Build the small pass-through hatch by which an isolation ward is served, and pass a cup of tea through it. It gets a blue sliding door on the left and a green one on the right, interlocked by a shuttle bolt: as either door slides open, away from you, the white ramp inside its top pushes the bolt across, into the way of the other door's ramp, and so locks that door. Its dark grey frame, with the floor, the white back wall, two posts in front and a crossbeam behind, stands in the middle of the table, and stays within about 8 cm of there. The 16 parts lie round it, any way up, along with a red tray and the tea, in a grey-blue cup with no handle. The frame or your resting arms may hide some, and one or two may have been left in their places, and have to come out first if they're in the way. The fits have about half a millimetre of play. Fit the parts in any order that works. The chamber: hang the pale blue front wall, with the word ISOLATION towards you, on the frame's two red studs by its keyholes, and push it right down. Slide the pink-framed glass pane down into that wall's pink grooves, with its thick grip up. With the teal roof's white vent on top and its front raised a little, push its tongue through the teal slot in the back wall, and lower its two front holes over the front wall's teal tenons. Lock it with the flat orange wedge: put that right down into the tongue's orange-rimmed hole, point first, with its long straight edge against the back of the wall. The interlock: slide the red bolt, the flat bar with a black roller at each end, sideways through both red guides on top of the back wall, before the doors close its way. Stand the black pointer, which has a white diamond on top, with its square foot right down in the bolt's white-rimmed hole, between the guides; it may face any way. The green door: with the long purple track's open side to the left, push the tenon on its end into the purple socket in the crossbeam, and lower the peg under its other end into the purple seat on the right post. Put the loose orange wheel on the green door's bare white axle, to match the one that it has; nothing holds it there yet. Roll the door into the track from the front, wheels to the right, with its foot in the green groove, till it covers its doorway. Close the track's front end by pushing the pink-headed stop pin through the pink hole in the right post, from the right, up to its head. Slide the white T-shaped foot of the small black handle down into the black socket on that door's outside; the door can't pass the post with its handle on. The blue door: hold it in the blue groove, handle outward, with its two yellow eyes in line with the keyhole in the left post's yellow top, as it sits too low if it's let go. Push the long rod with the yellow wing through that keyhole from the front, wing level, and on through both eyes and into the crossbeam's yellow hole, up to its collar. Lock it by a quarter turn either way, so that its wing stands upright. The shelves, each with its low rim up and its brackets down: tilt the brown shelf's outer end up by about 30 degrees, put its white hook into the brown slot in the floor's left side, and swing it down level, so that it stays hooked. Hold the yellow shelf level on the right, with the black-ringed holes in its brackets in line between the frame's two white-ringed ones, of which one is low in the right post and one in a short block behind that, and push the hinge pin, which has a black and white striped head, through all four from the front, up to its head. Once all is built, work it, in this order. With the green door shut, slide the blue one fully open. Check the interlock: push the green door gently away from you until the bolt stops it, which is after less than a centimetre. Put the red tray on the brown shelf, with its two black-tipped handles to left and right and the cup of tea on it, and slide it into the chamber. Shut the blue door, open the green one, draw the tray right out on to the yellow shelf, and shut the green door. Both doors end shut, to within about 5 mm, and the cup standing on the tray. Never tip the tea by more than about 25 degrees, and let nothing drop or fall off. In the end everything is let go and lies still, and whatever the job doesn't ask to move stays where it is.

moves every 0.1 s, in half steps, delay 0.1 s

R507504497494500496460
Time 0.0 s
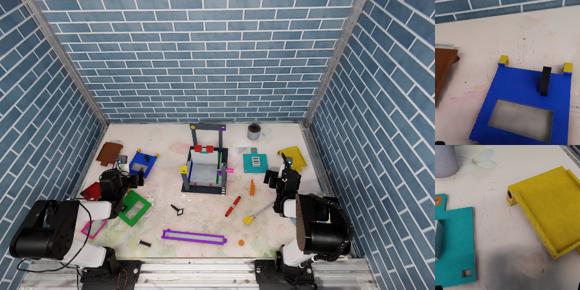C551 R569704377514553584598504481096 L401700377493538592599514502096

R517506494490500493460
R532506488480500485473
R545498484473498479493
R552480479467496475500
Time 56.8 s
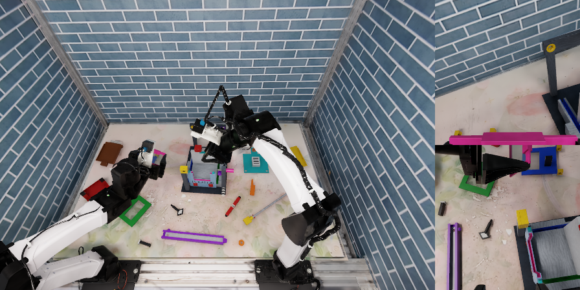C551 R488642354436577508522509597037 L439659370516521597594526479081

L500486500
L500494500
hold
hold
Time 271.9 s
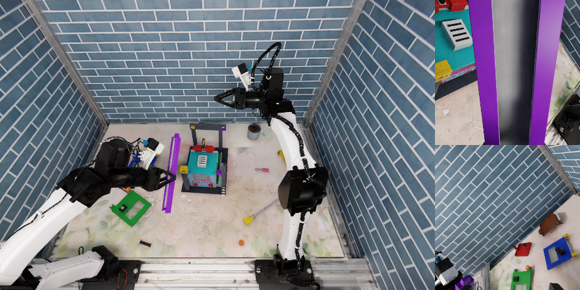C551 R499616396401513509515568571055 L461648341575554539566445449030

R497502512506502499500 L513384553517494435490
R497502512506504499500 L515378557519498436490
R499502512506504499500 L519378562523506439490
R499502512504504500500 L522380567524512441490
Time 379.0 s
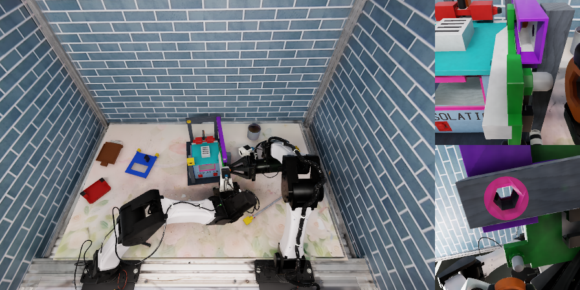C551 R510676363401506487508598484021 L504693362488523597599502512006

R500506511516500502490
R500506511513500501490
R501506508509500500490
R501504506
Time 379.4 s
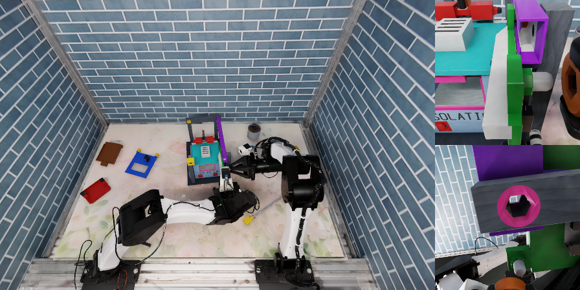C551 R510676364401506487507599490021 L504693362488523597599502512006

R500504504
R500504504
R502504504
R501504502
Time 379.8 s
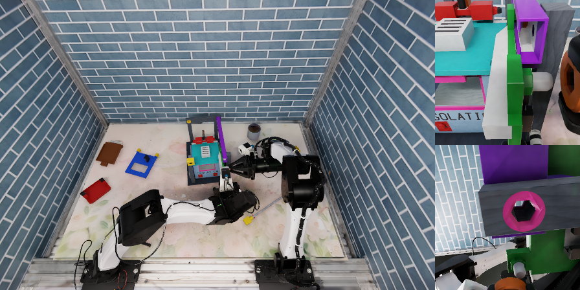C551 R510676364401506487507600493021 L504693362488523597599502512006

R501504502
R500506500493500499490
hold
hold
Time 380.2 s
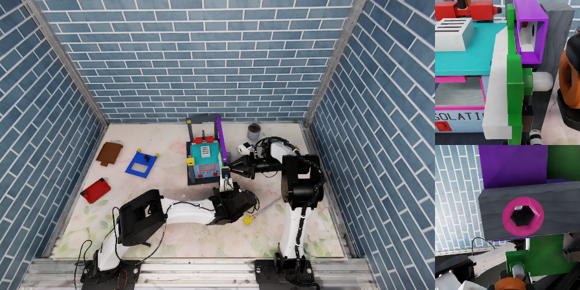C551 R510677365401506487507599493021 L504693362488523597599502512006

hold
R500504500502500499490
R499508503506500499490
R498510505510500498490
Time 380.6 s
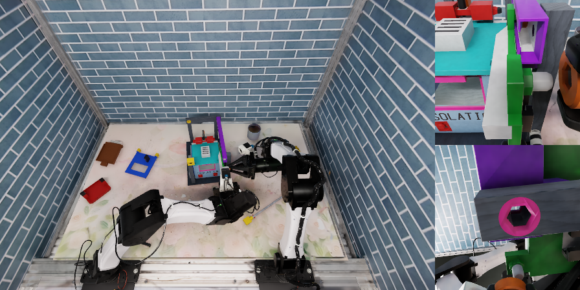C551 R510677365401506487507599492021 L504693362488523597599502512006

R497512503511498500490
R498510501510498498490
R499508498508498499490
R499508498508498499490
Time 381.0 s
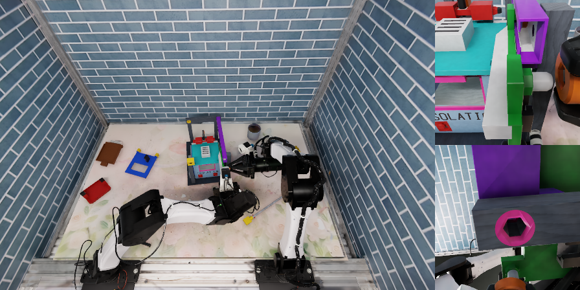C551 R510678366401506488507600495021 L504693362488523597599502512006

R498508496506498499490
R498504496
R498502496
hold
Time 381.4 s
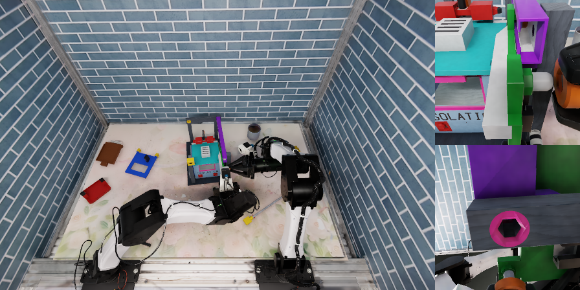C551 R510678366401506487507600496021 L504693362488523597599502512006

hold
R495502498
R493502499
R491502500501496497490
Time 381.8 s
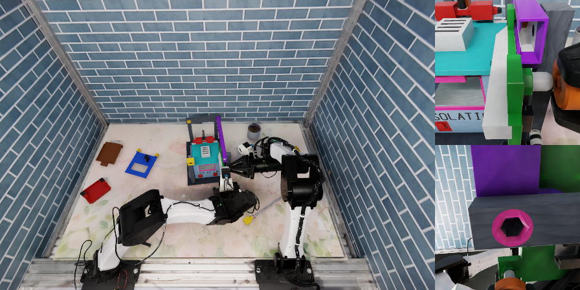C551 R509678366401507487507600497021 L504693362488523597599502512006

R492500497
R492500497
R492500497499496498490
R489500496
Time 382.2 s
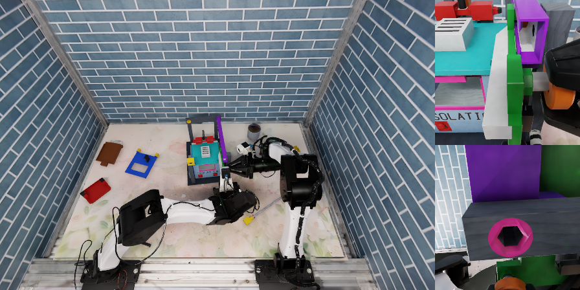C551 R509679366401506486507600497021 L504693362488523597599501512006

R487500495
R489502496
R492502497501496497490
R497502497
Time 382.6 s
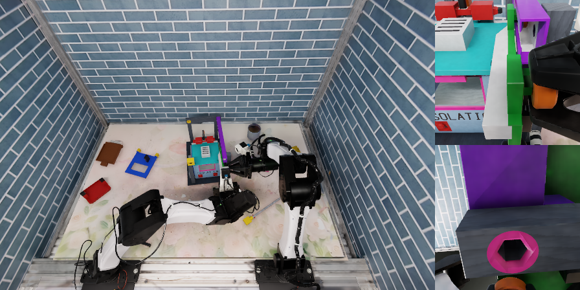C551 R507678366401506485507600496021 L504693362488523597599501512006

R498500496
R498500496
R498500496
R498500496
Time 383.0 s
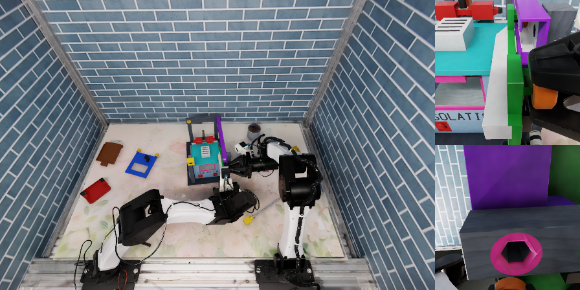C551 R507678366402507484508600499021 L504693362488523597599501512006

R498500496
R498500496
R498500496
hold
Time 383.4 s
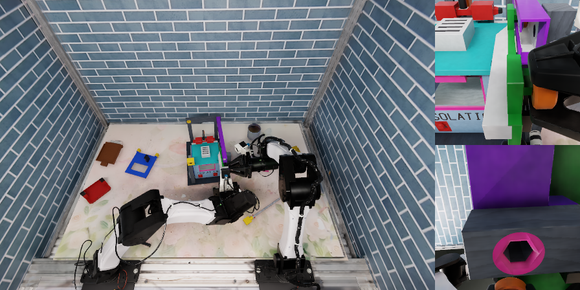C551 R507678366402508484508600499021 L504693362488523597599501513006

hold
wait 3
R497502499498500501516
R497502499498500501516
R497502499498500501514
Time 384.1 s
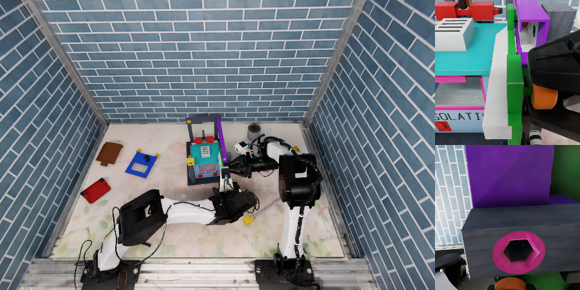C551 R506678365402508482508600498035 L504693362488522597599502512006

R506502504
R506502504
R506502504
R509502505
R513502505503504501500
R518502505503506501500
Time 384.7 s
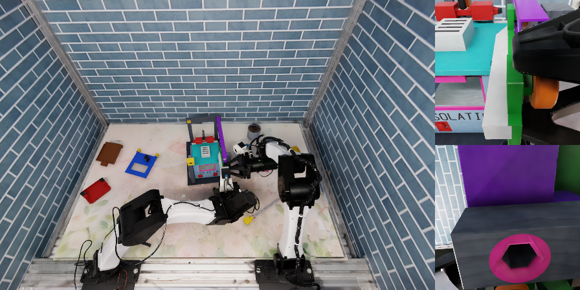C551 R506679364402507482508600497035 L504693362488523597599502512006

R521500508503508501500
R522500505503508501500
R520496506504508500500
R523492507507510501500
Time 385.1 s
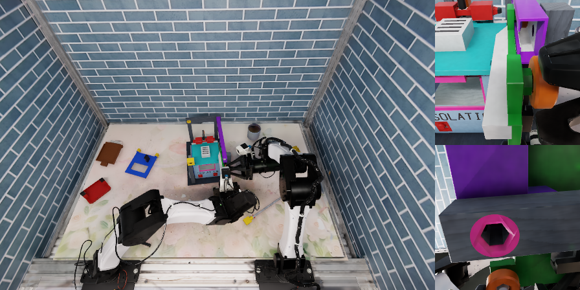C551 R509680365401507486508599494035 L504693362488523597599502512006

R527488507507510501500
R536488508511512500500
R537486510510512498500
R528486503510508498500
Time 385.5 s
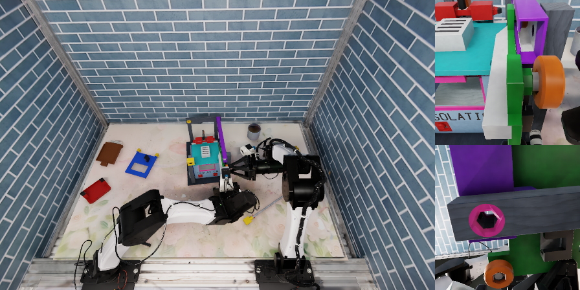C551 R514681366401506492507599492036 L504693362488523597599502512006

R522484501513508499500
R520482500513506499500
R522482501513508499500
R521482504513508499500
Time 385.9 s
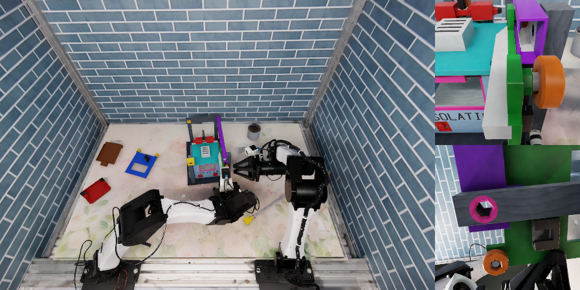C551 R516681366400507495507599492036 L504693362488523597599502512006

R521482504513506499500
R521482504513506499500
R521482504510506498500
R515482504510504498500
